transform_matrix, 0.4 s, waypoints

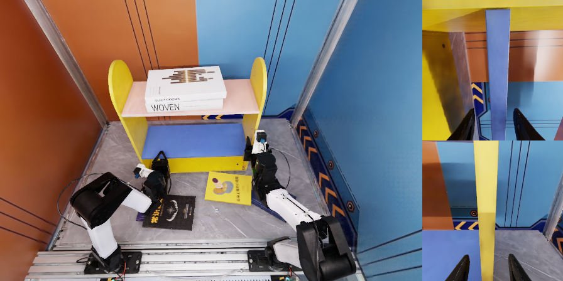R 399 -245 251, 100 0 -1, 0 -100 1, 45. L 397 155 137, 99 10 -3, 3 -2 100, 44. Camera -128 -65 873, 64 0 -77, -1 -100 0
right matrix: 0.011 0.004 1.000 0.399 0.007 -1.000 0.004 -0.245 1.000 0.007 -0.011 0.251; gripper: 0.045
left matrix: -0.096 0.029 0.995 0.397 0.995 -0.021 0.096 0.155 0.023 0.999 -0.027 0.137; gripper: 0.044

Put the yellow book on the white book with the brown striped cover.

right matrix: 0.252 0.049 0.966 0.333 -0.275 -0.954 0.120 -0.206 0.928 -0.296 -0.227 0.206; gripper: 0.035
left matrix: 0.060 0.090 0.994 0.334 0.998 -0.025 -0.058 0.088 0.020 0.996 -0.092 0.130; gripper: 0.050
